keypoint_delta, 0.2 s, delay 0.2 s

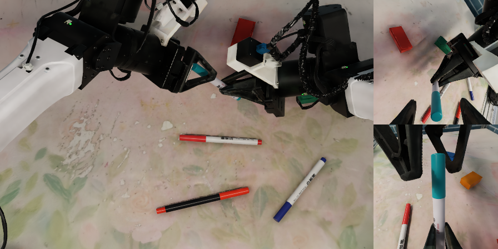R 47 778 335, -90 43 7, 9 4 99, 11. L -3 717 343, 73 67 10, 56 -51 -65, 56. Camera 855, -3 94 33, 100 3 0

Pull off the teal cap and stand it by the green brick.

R501498499501502511499501489 L501503500502500500495504504
